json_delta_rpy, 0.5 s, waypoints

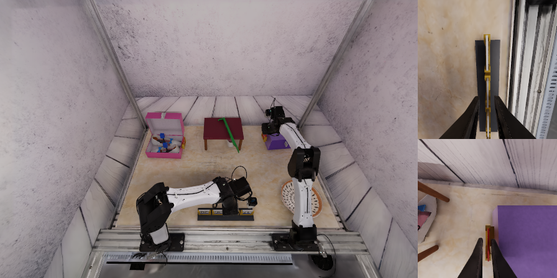R 603 -277 122, 58 5 -81, 9 -100 0, 13. L 125 -24 88, 1 -25 -97, -100 0 -1, 23. Camera -139 71 902, 65 2 -76, 0 -100 -2

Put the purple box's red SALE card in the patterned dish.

{"right": {"position": {"x": -1.9, "y": 0.1, "z": -17.8}, "rotation": {"roll": 0.0, "pitch": -0.6, "yaw": 0.0}}, "left": {"position": {"x": 0.8, "y": -5.3, "z": -15.4}, "rotation": {"roll": -0.5, "pitch": 0.5, "yaw": -0.5}}}
